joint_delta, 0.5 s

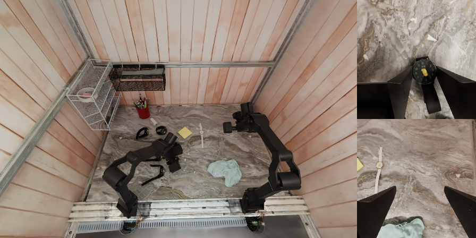R joints 2 90 79 -52 0 1, 378 -296 170, 43 1 -90, 1 -100 -1, 85. L joints -35 98 54 -28 12 34, 263 72 25, 12 -35 -93, -95 -32 -1, 34. Camera -112 57 892, 63 -1 -78, -2 -100 0

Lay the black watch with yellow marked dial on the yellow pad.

R500500500500500500501 L501483519464500500466
